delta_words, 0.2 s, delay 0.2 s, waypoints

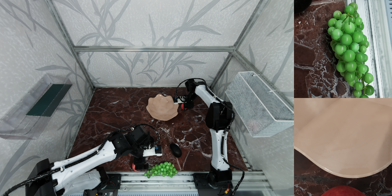R 301 748 531, -11 99 4, 5 -4 100, 52. L 16 674 140, 57 80 -17, -7 -16 -98, 91. Camera 798, 0 77 64, 100 0 0

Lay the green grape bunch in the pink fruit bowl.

R right 5 down 7 near 15 tipnear 4 ccw 1 close 14 L left 3 down 6 near 11 tipnear 3 cw 1 open 1
